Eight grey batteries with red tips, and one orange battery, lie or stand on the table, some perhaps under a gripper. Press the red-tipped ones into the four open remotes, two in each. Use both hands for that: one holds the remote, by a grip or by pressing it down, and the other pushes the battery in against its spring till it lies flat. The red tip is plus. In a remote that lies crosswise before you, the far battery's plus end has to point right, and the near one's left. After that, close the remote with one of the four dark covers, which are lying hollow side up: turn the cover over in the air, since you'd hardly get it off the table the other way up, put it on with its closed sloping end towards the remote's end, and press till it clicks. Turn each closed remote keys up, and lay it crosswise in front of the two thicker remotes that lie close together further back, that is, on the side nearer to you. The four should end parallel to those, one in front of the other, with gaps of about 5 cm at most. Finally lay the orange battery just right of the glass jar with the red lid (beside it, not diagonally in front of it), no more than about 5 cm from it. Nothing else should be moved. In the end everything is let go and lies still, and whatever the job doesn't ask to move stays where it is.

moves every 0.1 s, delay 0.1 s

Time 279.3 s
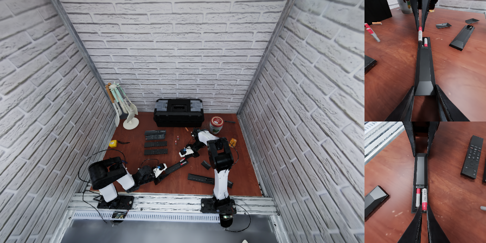C550 R507722347441574469452498588009 L475730327575551541549498413040

hold
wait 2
R506501501503501498491
R511501503505502497491
R510500504506501497491
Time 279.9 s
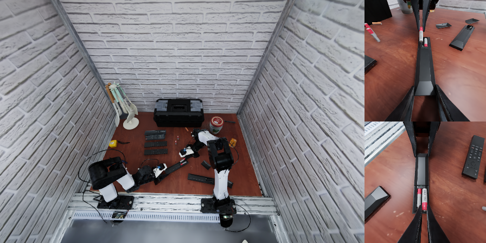C550 R508722346441574469452499588009 L475730327575551541549498413040

R507500508506501498491
R504502508505500498491
R503504506504500498491
R503504506504500498491
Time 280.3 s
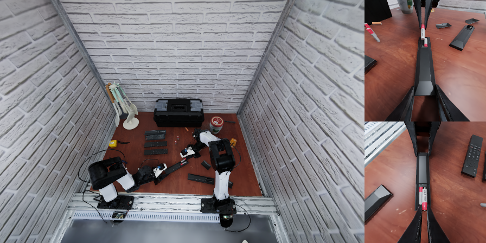C550 R509721346441575471453497588009 L475730327575551541549498413040

R503504506503500498491
R503503506503500498491
R502501504
R501506501500500499491
